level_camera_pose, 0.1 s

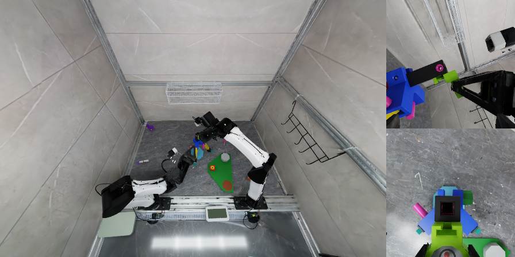R 62 616 449, -31 86 40, 78 0 62, 38. L -11 641 370, 38 -15 91, 30 -91 -27, 90. Camera 910, 0 76 65, 100 0 0
R515654362469586540578500562038 L497660343538485591530409473090

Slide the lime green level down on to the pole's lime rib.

R516656362470588537578500563000 L497660343538485591530409473091
